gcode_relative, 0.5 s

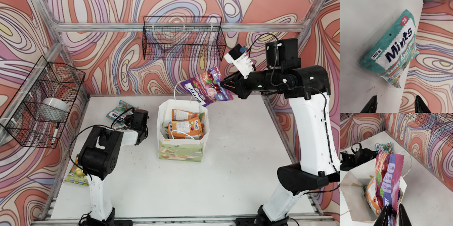R 355 -130 453, 54 64 -55, 77 -64 0, 11. L 497 263 73, 76 43 -49, 44 22 87, 43. Camera -124 60 880, 64 -1 -77, -2 -100 0

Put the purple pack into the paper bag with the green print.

T1 G91 G1 X-13.9 Y48.7 Z-10.2 A-6.8 B-2.6 C7.9 S8.9
T2 G91 G1 X0.0 Y0.0 Z0.0 A0.0 B0.0 C0.0 S44.1
